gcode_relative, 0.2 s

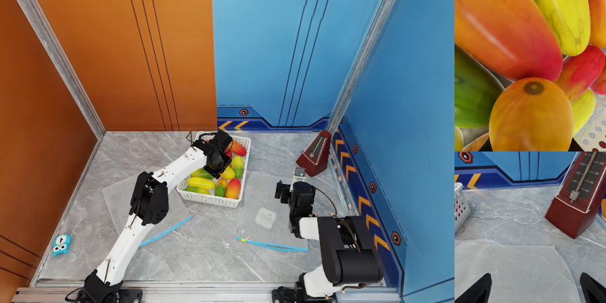R 382 -322 92, 89 -14 -42, -14 -99 2, 94. L 483 -41 54, 36 -20 -91, 68 -61 40, 53. Camera -136 -58 890, 65 -1 -76, 0 -100 1

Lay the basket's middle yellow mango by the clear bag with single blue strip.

T1 G91 G1 X1.4 Y13.5 Z5.8 A-1.7 B2.8 C3.6 S56.5
T2 G91 G1 X-4.5 Y7.1 Z20.2 A0.0 B0.0 C0.0 S44.9
